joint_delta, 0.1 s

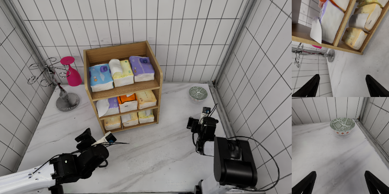R joints -10 89 23 40 -1 3, 382 -365 80, 88 -12 -45, -17 -98 -6, 93. L joints -63 57 35 -29 -57 17, 231 160 182, 90 6 -43, -35 -49 -80, 93. Camera -123 -68 882, 64 0 -76, -1 -100 -1

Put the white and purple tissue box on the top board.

L512555574511525668500
